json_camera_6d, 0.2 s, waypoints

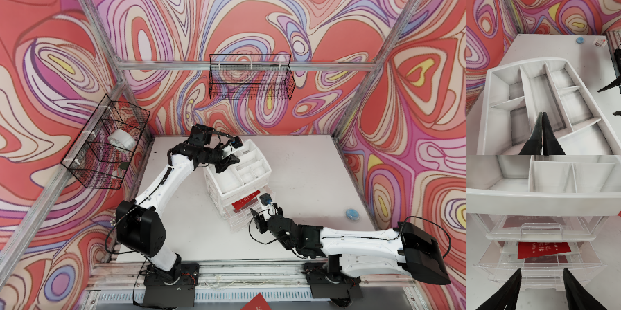R 98 204 765, -45 -36 82, 87 -39 30, 56. L 15 23 775, 79 16 60, 24 81 -54, 0. Camera 879, 0 -63 -77
{"right": {"position": [0.098, 0.204, 0.765], "rotation": [-0.213, -0.844, -0.493, 0.868, -0.395, 0.301], "gripper": 0.056}, "left": {"position": [0.015, 0.023, 0.775], "rotation": [0.571, -0.564, -0.597, 0.238, 0.809, -0.537], "gripper": 0.000}}

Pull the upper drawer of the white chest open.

{"right": {"position": [0.073, 0.175, 0.774], "rotation": [-0.214, -0.854, -0.474, 0.856, -0.398, 0.331], "gripper": 0.056}, "left": {"position": [0.006, 0.045, 0.794], "rotation": [0.620, -0.599, -0.506, 0.265, 0.767, -0.584], "gripper": 0.000}}
